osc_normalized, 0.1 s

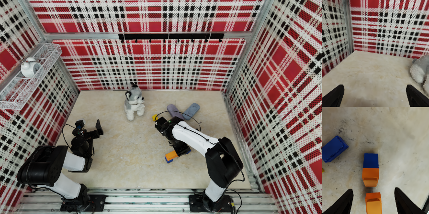R 244 -181 99, 11 -34 -93, -92 -39 3, 60. L 370 333 141, 98 18 -3, 18 -98 6, 95. Camera -119 -73 887, 63 1 -78, 0 -100 -1

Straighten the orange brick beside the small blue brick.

[0.002, 0.000, -0.002, -0.003, -0.003, -0.004, -0.27, 0.000, 0.000, 0.000, 0.000, 0.000, 0.000, -1.00]
